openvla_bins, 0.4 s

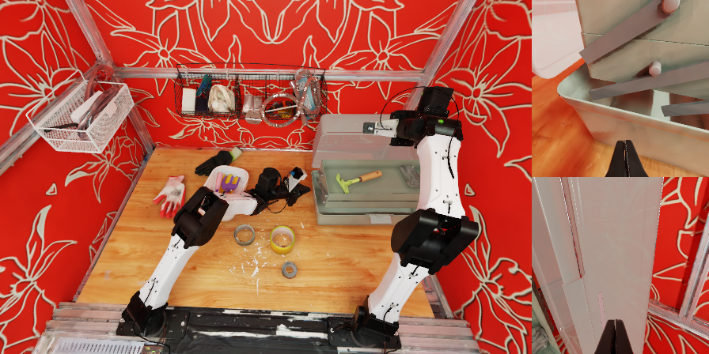R 400 -159 741, 2 -25 97, 2 -97 -25, 0. L 161 50 899, 94 -6 35, 28 72 -64, 0. Camera 794, -1 -65 -76

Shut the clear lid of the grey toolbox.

128 129 128 128 128 128 0 128 128 128 128 128 128 0
